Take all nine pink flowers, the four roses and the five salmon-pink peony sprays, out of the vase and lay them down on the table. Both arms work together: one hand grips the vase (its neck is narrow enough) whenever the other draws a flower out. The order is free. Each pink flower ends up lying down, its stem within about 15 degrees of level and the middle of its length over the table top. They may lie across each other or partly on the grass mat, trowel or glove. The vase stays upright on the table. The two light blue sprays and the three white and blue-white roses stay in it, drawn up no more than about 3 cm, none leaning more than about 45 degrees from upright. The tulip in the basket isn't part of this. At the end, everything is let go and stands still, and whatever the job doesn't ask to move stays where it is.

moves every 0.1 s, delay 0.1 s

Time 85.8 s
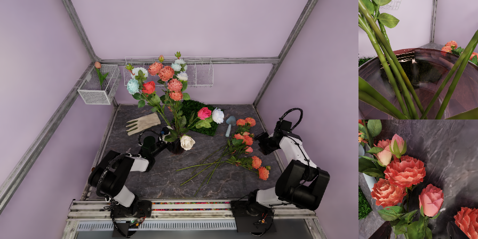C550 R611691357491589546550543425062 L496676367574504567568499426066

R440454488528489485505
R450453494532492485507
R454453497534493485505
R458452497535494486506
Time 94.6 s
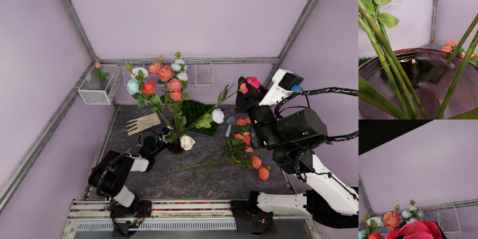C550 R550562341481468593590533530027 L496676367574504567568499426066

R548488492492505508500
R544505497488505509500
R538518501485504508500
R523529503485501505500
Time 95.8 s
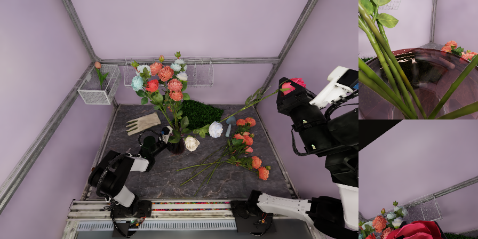C550 R574562336493482598585550516027 L496676367574504567567499426065

R495504502
R496503502
R497501502
hold
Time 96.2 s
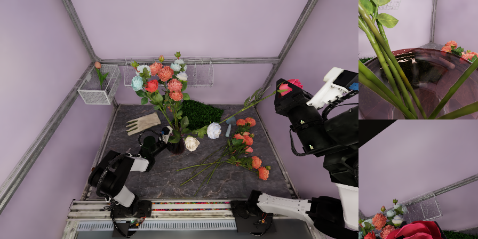C550 R573563337492483598586549516027 L496676367574504567567499426065

hold
R500498500
R501498499
R502497499
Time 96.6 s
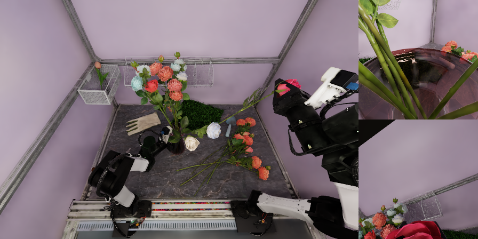C550 R573563337491484598586549516027 L496676367574504567568499426065

R502498499
R502498499
R501498499
R502498499
R507503504500502501500
R511508509499504501500
R518519517497508502500
R520528522495508503500
R524544526491508506500
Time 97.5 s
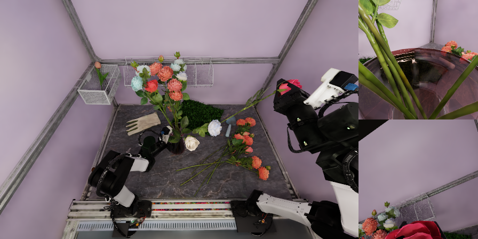C550 R578567341500486599586550507027 L496676367574504567568499426065

R526555527488507510500
R523566523484505514500
R519574519481503517500
R515580514479501520500
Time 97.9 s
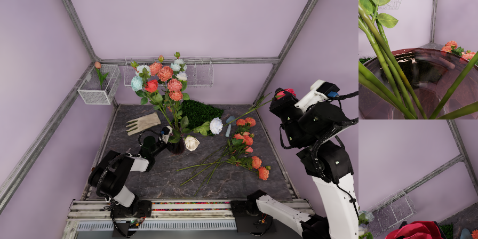C550 R589585349515500599582556488027 L496676367574504567568499426065

R513585510477501521500
R509588508476501523500
R507587504476501523500
R505586502477502524500
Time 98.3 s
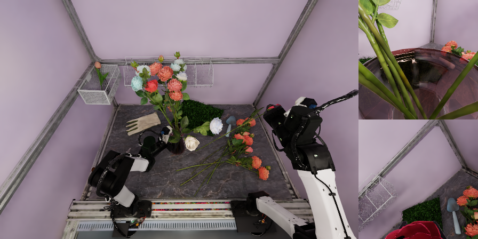C550 R595613355518527595569565468027 L496676367574504567568499426065

R504587502477503523500
R502587500477503523500
R501586500477503522500
R500586499477503522500
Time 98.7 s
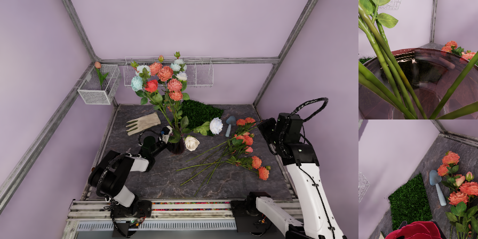C550 R598641355514553583552568448027 L496676367574504567568499426065

R499586498477503521500
R498585497477503521500
R498582497479503520500
R498580498481503517500
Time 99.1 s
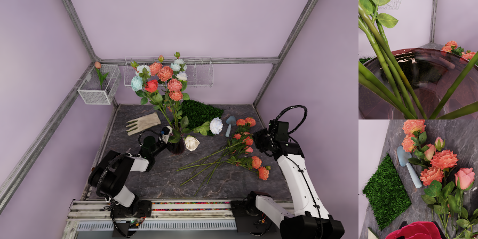C550 R599670354504576565535560428027 L496676367574504567568499426065

R497579497482502515500
R498572498485502511500
R499565499488502507500
R501551501492501504500
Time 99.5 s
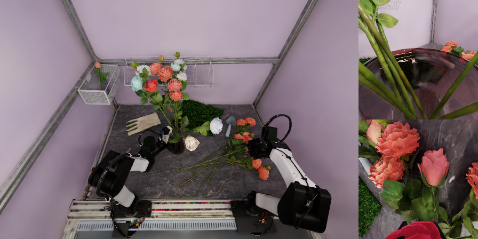C550 R598697351494589545524545414027 L496676367574504567568499426065

R502540502495501502500
R503526503
R503517502499501500500
R502510501
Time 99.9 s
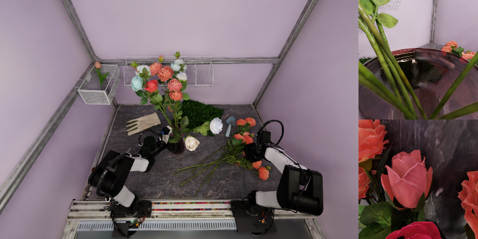C550 R598710351492592539522540411027 L496676367574504567568499426065

R502507499
R501506497497500500534 L500500500500500500528
R501506495497500500534 L500500500500500500528
R500506494496500500521 L500502499499500501517
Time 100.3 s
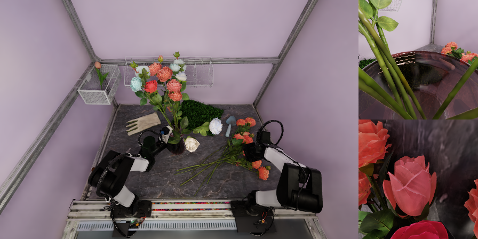C550 R599711352492591540522541412049 L496674367574502568568499426084

R500504495497500500500 L500505499
R501504495497500500500 L500507499497500501500
R500504495 L499506500497500501500
R500504495 L499506500
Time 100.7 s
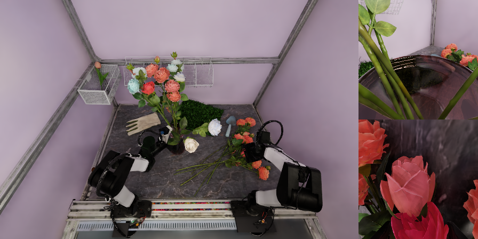C550 R599711352492591540522541411060 L496674367574501568568500426093

R500503495 L500506499
R500502496 L500504499
R500502497 L500502500
R500501498
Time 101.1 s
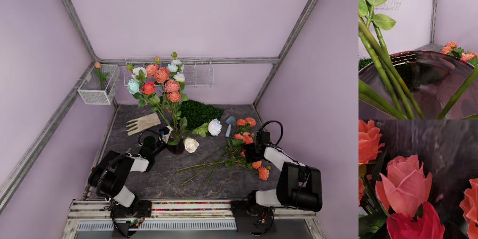C550 R599712351492592539521539411060 L496675367574503567568499426093

hold
hold
hold
hold
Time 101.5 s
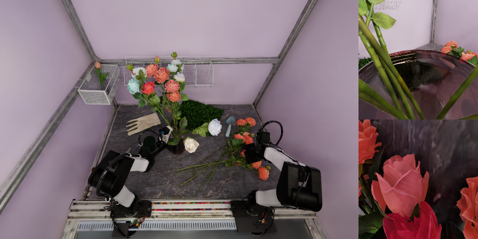C550 R599712351492592538521539410060 L496675367574503567568499426093

R500494498 L495499495
R500488496 L490499491
R502475493 L481499482
R504462493 L474502475
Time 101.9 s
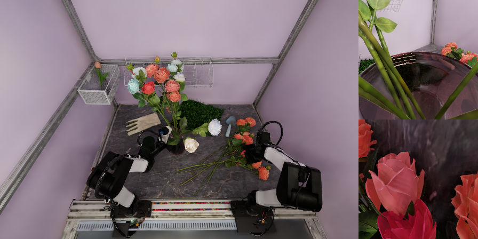C550 R599712349491593536522537410060 L494674366573502568568499427093

R504447494503500500500 L468503468
R502440493503499500500 L465504464
R487456498510490500500 L467490477495494499500
R473474504516481500500 L470477491492486497500
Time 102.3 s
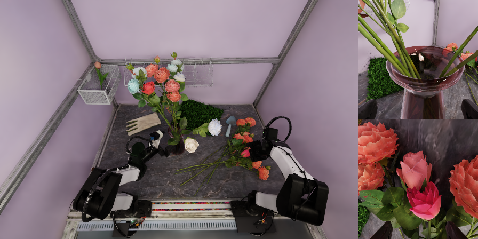C550 R600698349492591540522541411060 L483671357571500570570500429093

R462488509521474500500 L475465503487478496500
R457490516525470500500 L473463514482471495500
R457484524530469499506 L476463519477466495500
R458477529534469499506 L479468521473463495500
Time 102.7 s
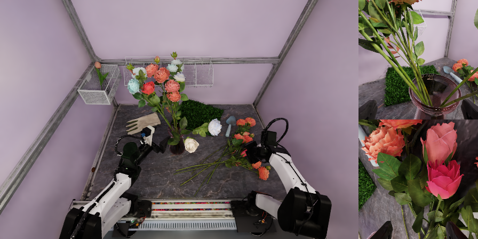C550 R591696348481585549540553425061 L476651356558495581581494442093

R457474530536468499507 L480471521471460496500
R456472529536468499500 L478470519472457497500
R455470528537468500505 L477471517474455498500
R454469527538468500500 L476473514476454499500
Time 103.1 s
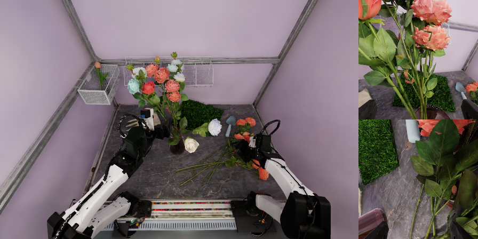C550 R579695354464570561558568455069 L477630361531507595593477471093

R454469525538468500505 L475475511480456500500
R453469522538468500500 L475476508483457502500
R452467520540468500505 L476480505486460503500
R452465518541467500500 L480482503489463504500
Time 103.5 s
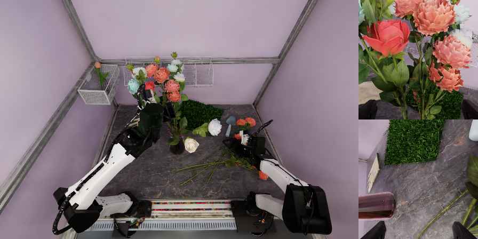C550 R567692360445553565565576493074 L475613366497522598595469510093

R452465515541468500505 L481488503491467505500
R452464513541468501500 L483491503493470506500
R452463510542468502506 L485498502495475507500
R452463508542468502500 L487502501496479508500
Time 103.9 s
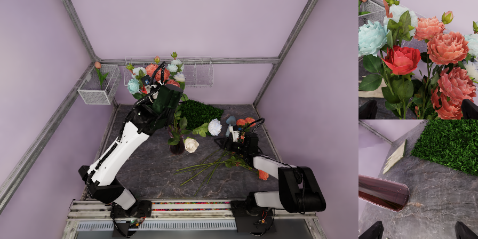C550 R554690364426535558560573533080 L474603370470527591586467538093

R453460508544468503505 L489508498496485509500
R453457509545468504500 L490507498496489508500
R454460506545469505505 L492509497496493508500
R455464502544469506500 L495507498497495507500
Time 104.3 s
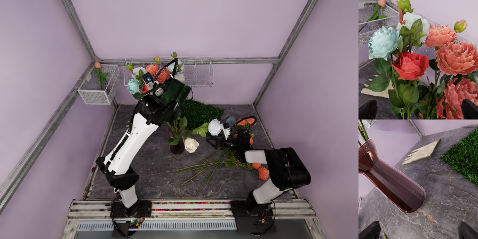C550 R540686368411518541544558568086 L472602370458528586581468549093

R458467499543469506505 L497508499497497507500
R460470497542469507500 L498507500498497507500
R466472495538471507500 L499506500498498506500
R471477493534473506500 L500506501498498506500
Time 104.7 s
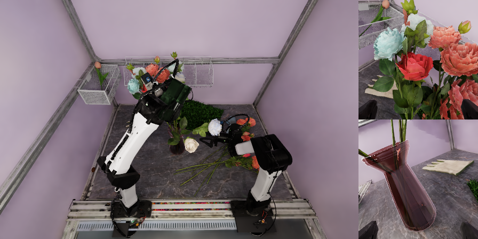C550 R527681371402503518518533593090 L470602370456528585580470551093

R479481491527479505500 L501506501498499505500
R485485491521484504500 L502506502498499503500
R490489491514489502500 L502504501
R493491493509493502500
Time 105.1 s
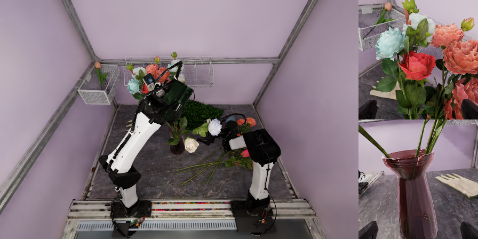C550 R521677370400497499498511599090 L471604370454528584581475553093

R495492495506496501500 L499497499
R495494496505497501500 L498494498
R495495497503497501500 L498495499
R495495498503498501500 L498496499
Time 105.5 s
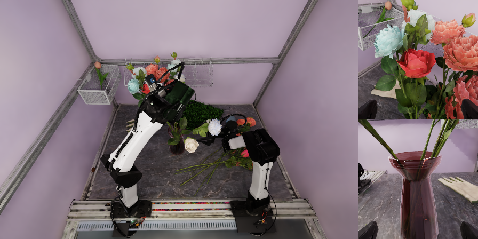C550 R521677369400496495495507600090 L471605370453528584581476553093

R496495499502498501500 L499498499
R497498499 L499498499
L499498499
hold
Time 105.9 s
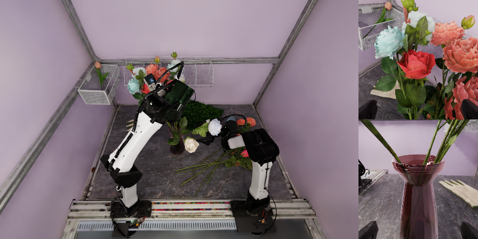C550 R520675368400496493493503600090 L471604370453528584581475553093

hold
hold
hold
R492500500 L495502507501499501500
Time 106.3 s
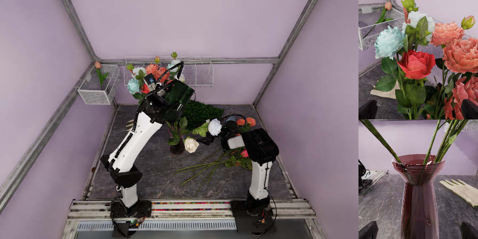C550 R520675368400496493493504600090 L471604370453528584581475553093

R484499499501501500500 L491505514502498502500
R469499499501502499500 L484511527503497504500
R460499500501504499500 L477512539505495504500
R455497502501505499500 L476509545505497502500
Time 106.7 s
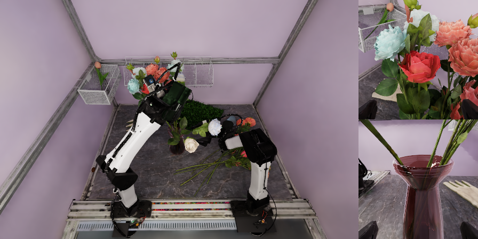C550 R513676366401496490490505599090 L467608374450526582580478556093

R455496504501506499500 L481505547505500500500
R460496507501506500500 L487502541504503498500
R465499508501506499500 L492502534503505498500
R473503509500506499500 L498503526501505499500
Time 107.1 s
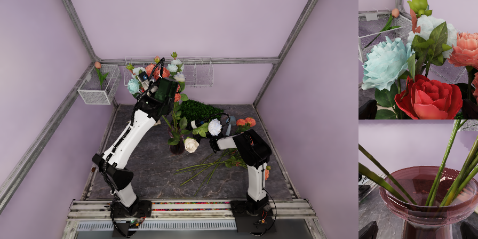C550 R498674364401496490490504599090 L458610386445523580577477560093

R479506508499506499500 L501506520500505500500
R487505508500505499500 L504507515499505501500
R491504507500504499500 L505509512498504501500
R496502507501504499500 L505509510498503501500
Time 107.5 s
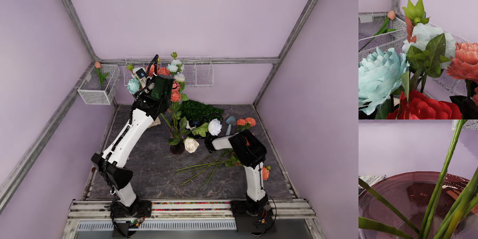C550 R491675365400496492492505600090 L457609389447521582578475557093

R498501506501503499500 L504508509498503500500
R499501505501503499495 L504508509498503500495
R500501504501502499495 L504508508498502500495
R500500504502502500493 L503508507498502501493
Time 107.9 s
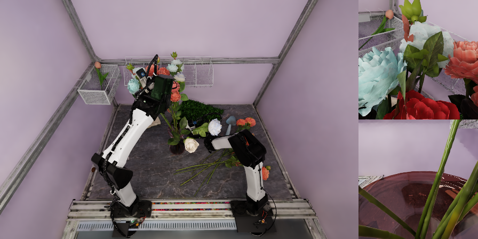C550 R491675366400497493493506600088 L457609390448522582579475556090

R500500503502502500493 L503507506499501501493
R500499503502502500493 L502506504499501501493
R500500502501501500493 L501504503499500500493
R500499501501501500493 L500502501500500500493
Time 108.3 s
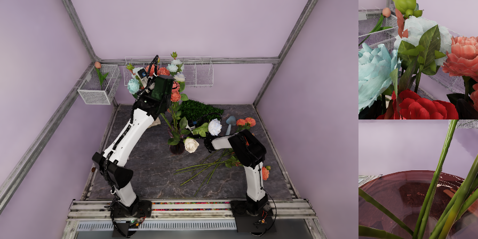C550 R491675366400497495495504600079 L458611391449522583580476556080

R500499500500500500493 L500500500500500500493
R500499500500500500493 L499499499500500500493
R500499500500500500493 L499498499500500500493
R500498500500500500493 L499498499500500500493
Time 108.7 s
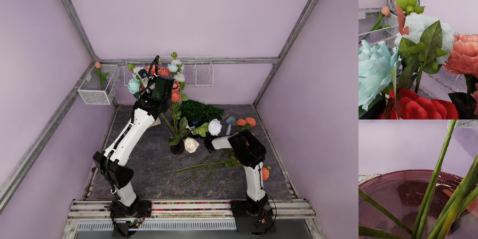C550 R491675366400497495495504600069 L458612392449523583580476556070

R500498500500500500493 L499498499500500500493
R501499500500500500493 L499498498500500500493
R501499500500500500495 L499498499500500500493
R501499500500500500507 L499498499500500500493
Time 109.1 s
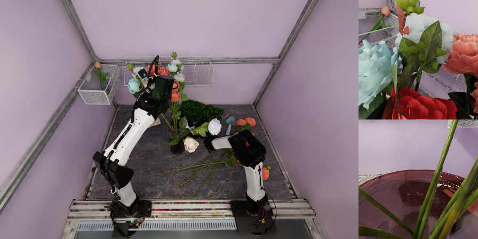C550 R490675366400497495495504600067 L458612392449523583580476556060

L499498499500500500493
L499498498500500500493
L499498498501500500493
L500498499501500500493
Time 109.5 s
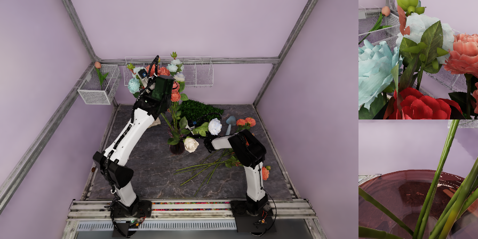C550 R490675366400497495495504600067 L458612392449523583580476556051

L500498499500500500493
L500498499500500500495
L500498499500500500495
L500498499501500500507
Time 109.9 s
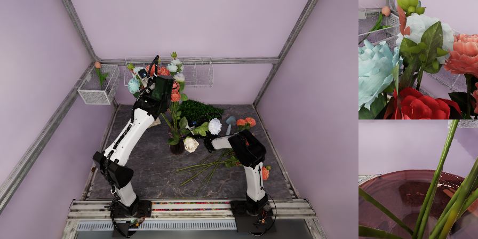C550 R490675366400497495495504600067 L458612392449523583580477556049

hold
hold
hold
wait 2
L500493497501500500505
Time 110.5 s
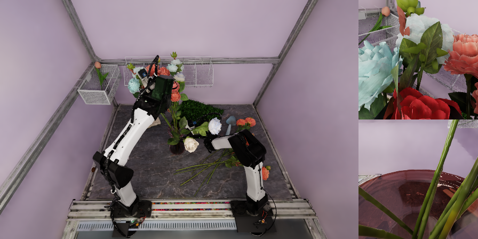C550 R490675366400497495495504600067 L458612392449523583580477556049

L501488496502500500500
L500477493504501500500
L498467490506502500500
L490461489507503498500
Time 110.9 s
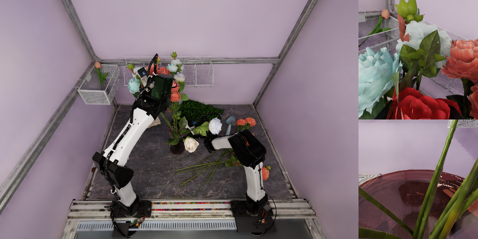C550 R490675366400497495495504600067 L458609392449521584580476555049

L484457487508503496500
L475453486509505493500
L466453486509505491500
L460456485510506489500
